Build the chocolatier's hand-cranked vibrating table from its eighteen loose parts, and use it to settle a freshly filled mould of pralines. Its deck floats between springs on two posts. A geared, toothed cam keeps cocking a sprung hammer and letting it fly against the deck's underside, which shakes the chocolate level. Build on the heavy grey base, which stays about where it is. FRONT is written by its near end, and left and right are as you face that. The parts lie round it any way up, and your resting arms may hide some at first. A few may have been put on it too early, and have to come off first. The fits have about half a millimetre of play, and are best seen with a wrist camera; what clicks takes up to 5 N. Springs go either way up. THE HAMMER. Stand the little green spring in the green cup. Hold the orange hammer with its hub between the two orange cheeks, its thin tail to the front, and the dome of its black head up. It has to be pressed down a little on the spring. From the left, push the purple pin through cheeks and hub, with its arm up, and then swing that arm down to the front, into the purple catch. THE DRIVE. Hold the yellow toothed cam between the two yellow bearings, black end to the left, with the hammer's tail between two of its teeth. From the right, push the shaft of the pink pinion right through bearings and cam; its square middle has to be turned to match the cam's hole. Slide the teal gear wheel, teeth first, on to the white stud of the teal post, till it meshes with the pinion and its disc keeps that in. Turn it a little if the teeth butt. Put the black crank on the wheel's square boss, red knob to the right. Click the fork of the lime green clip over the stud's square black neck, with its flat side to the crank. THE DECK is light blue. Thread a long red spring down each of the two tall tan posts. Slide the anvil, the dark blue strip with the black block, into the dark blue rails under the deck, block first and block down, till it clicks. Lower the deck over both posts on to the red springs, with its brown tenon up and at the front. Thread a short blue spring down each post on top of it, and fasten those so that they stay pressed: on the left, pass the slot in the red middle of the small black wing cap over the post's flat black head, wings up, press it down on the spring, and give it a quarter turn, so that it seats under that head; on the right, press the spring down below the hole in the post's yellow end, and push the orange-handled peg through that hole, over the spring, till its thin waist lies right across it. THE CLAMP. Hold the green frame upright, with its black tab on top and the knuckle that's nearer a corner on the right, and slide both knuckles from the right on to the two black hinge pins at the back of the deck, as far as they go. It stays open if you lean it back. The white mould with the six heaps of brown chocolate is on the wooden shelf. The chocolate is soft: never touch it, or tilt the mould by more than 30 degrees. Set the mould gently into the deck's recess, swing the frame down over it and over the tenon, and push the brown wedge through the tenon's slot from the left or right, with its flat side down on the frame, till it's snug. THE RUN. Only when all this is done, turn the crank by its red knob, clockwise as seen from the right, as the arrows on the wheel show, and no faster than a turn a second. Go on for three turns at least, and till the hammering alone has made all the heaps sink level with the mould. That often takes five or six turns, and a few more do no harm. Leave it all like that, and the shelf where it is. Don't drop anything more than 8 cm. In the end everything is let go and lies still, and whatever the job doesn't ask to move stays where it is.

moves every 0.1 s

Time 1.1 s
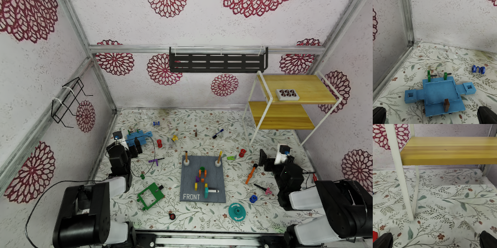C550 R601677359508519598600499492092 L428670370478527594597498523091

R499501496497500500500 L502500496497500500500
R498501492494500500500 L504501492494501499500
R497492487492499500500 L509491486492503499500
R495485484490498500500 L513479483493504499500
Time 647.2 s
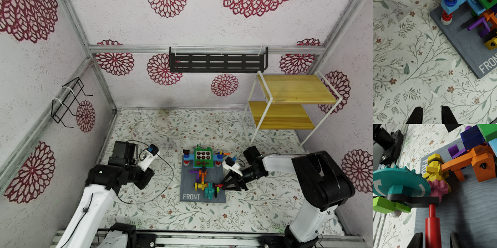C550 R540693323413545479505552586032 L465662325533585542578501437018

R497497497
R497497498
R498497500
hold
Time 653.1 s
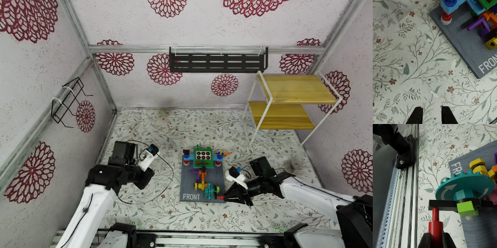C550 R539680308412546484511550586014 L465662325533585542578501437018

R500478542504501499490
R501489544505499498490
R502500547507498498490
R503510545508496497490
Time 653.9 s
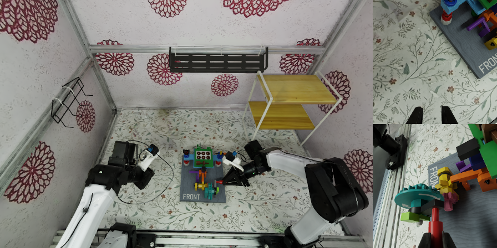C550 R540684323415548478507553584014 L465662325533585542578501437018

R504539504503493499490
R503539495502493499490
R503536483501494500490
R504537475499495499490
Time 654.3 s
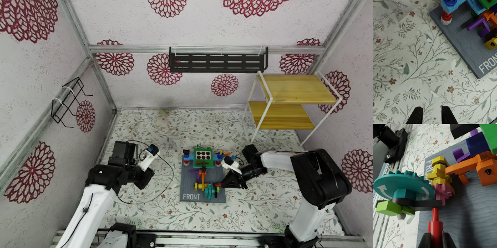C550 R540692323414544475501551586014 L465662325533585542578501437018

R502528466499496501490
R502524457496496500490
R501516449493497499490
R500501451492499501490
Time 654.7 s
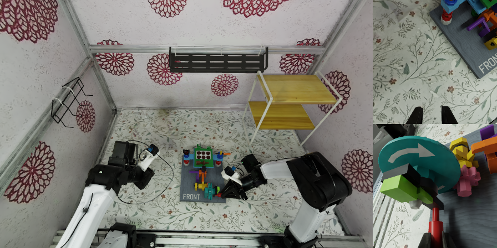C550 R539696312413540473496550586014 L465662325533585542578501437018

R499489462495502502490
R498484470497504501490
R496476473495504502490
R495473480495504501490
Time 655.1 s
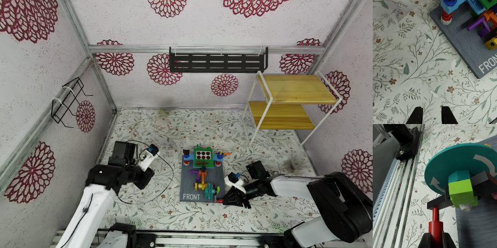C550 R539690305411540480501546589014 L465662325533585542578501437018

R495470490494504501490
R496467498495504501490
R496466507496503501490
R497464516498503501490
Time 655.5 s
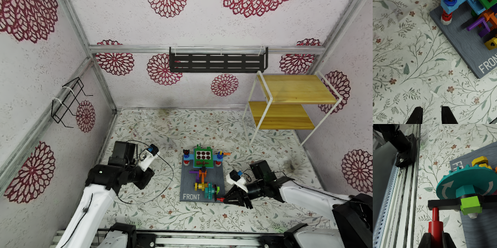C550 R539683305411544485509548588014 L465662325533585542578501437018

R498469525498502500490
R499471533501502499490
R500477541504501500490
R501488545505499498490
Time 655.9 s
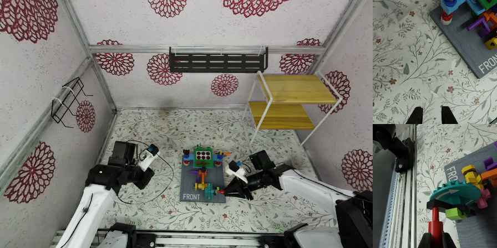C550 R539678312413547484513552584014 L465662325533585542578501437018

R502499545506498498490
R503509543507496497490
R504519540509495498490
R504524531507494498490
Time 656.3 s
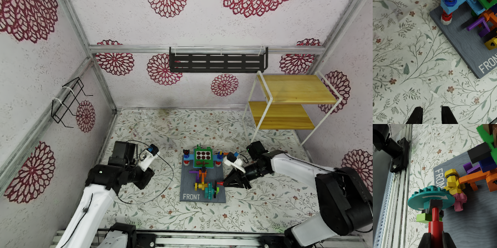C550 R540680321415548480511554584014 L465662325533585542578501437018

R503521526508496498490
R502519515506496499490
R502520509505497500490
R501523506503497500490
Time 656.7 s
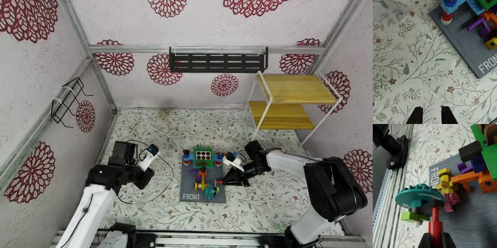C550 R540683323414546478505552585014 L465662325533585542578501437018

R502523506502498498490
R502524504503499497490
R502519501502499498490
R501518498
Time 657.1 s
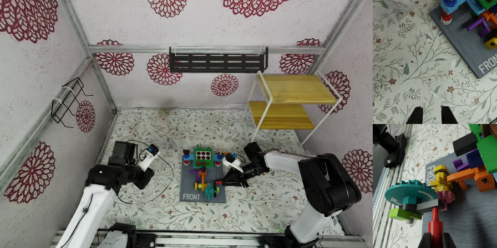C550 R540687324414545478504550586014 L465662325533585542578501437018

R501518496500499499490
R500519494
R500519493498499499490
R500518493497499498490
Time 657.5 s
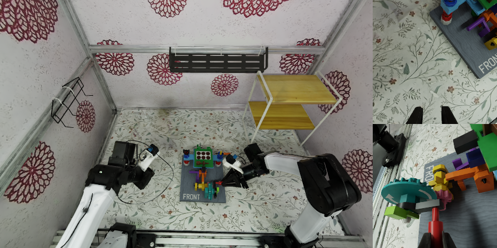C550 R540688324413544479503547588014 L465662325533585542578501437018

R500516493497499498490
R500516493496499497490
R500515493496499497490
R500515493495499496490
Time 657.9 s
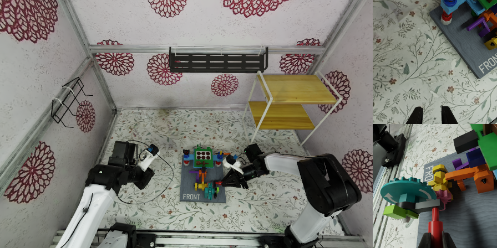C550 R540688324412544480503547588014 L465662325533585542578501437018

R500515493495499496490
R500515493495499496490
R500515493495499496490
R503521492494497494490
R507528491494495492490
R505534481493494493490
R503534473493494496490
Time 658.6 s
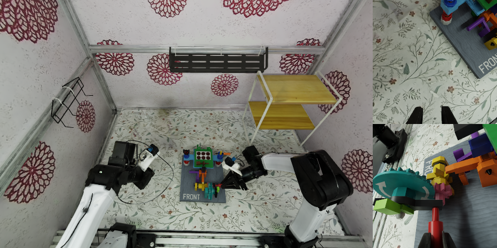C550 R540692323413543476501549587014 L465662325533585542578501437018

R502525464495495498490
R501523454493496499490
R501515446491497499490
R499498451492499502490
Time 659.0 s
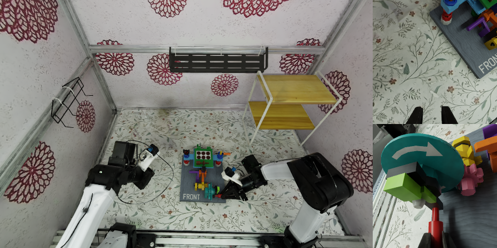C550 R539697313413541473497550587014 L465662325533585542578501437018

R498487463495502502490
R497482471496503501490
R496474475494504502490
R495471482495504501490
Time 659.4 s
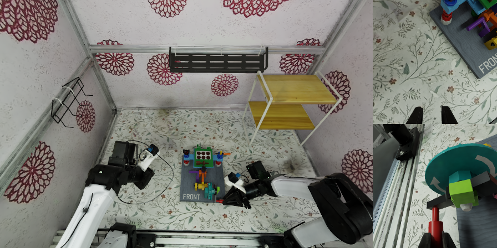C550 R539690305411540480502547588014 L465662325533585542578501437018

R495468492495504501490
R495467500496504501490
R496467509496503501490
R497466519498503500490
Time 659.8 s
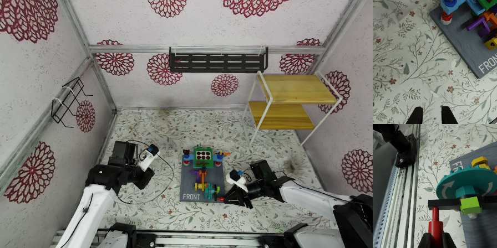C550 R539683305411544485509548587014 L465662325533585542578501437018

R498470528499502499490
R499472536502501499490
R500480543504500500490
R501491545506499498490
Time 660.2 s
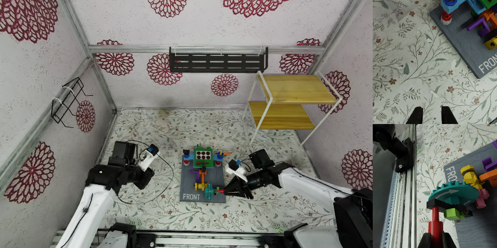C550 R539678313413547483513553584014 L465662325533585542578501437018

R502502545507497498490
R503512542508496497490
R504522542510496497490
R504528532508494498490
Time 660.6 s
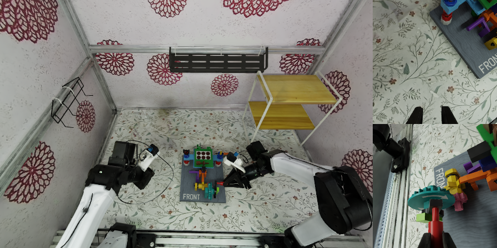C550 R540680321415548479510554583014 L465662325533585542578501437018

R504535524507494497490
R504537514505493498490
R503538502504493499490
R503536492502493500490
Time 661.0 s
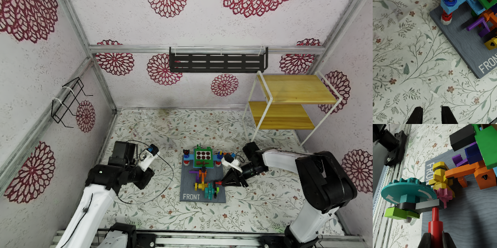C550 R540688324415546475504553585014 L465662325533585542578501437018

R503536482501494500490
R503536473499495500490
R502527465498496501490
R501523456495496500490
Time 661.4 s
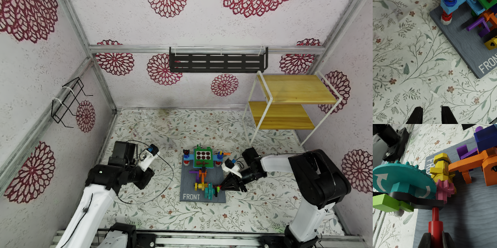C550 R539695319413542475498549587014 L465662325533585542578501437018

R501514449493497499490
R500498454494500502490
R499488464496502502490
R497483471497504502490
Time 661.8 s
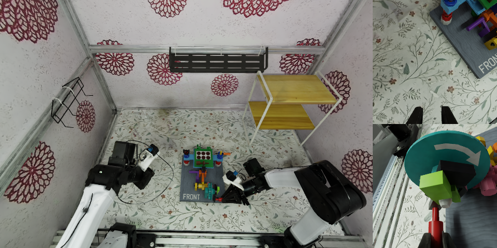C550 R539694308412540476498548588014 L465662325533585542578501437018

R496475475494504502490
R495471481495504502490
R495468491495504501490
R495466499496504501490
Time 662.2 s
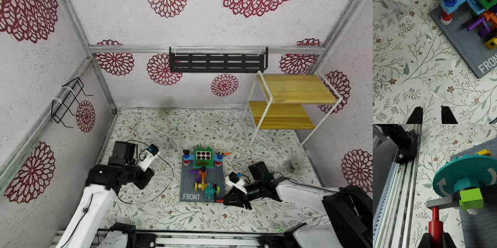C550 R539687305411543483506546588014 L465662325533585542578501437018

R496465508496503502490
R497463517497503501490
R498468527498502500490
R499470535502501500490
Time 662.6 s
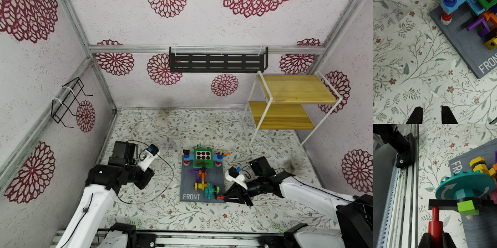C550 R539681306413546484511551586014 L465662325533585542578501437018

R500478543504501500490
R501489546506499499490
R502500546507498499490
R502510544508496498490
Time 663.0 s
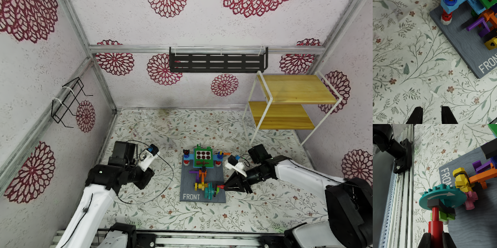C550 R540678316414548482513554583014 L465662325533585542578501437018

R503519539509495498490
R503526531507494497490
R503532523506494498490
R504535514504493499490
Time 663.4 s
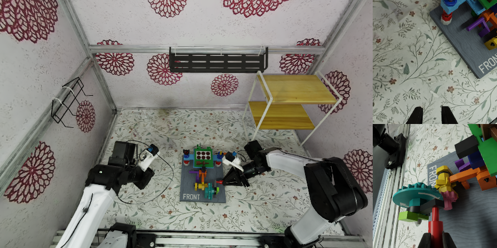C550 R540685324415548477508553584014 L465662325533585542578501437018

R503538503503493499490
R502536494502493500490
R502535484501494500490
R503535475500495500490
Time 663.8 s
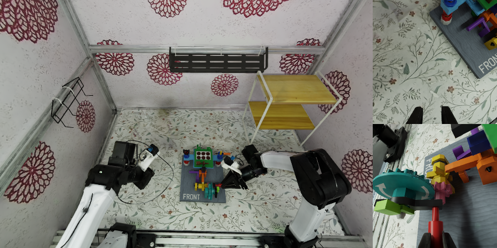C550 R540692323414545474501552585014 L465662325533585542578501437018

R502526467499496502490
R501523457496496501490
R501515450493497500490
R500501452493499502490
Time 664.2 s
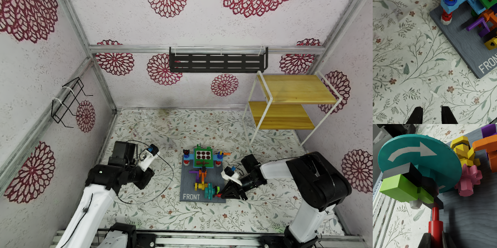C550 R539697312413541473496550586014 L465662325533585542578501437018

R499488463496502502490
R498482468496503502490
R497475473495504502490
R495471480495504502490
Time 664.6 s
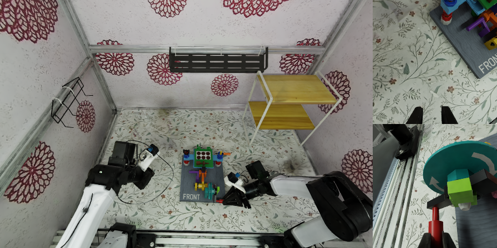C550 R539691305411541479501547588014 L465662325533585542578501437018

R495468490495505502490
R495466498495504502490
R496465507496503502490
R497462516497503502490
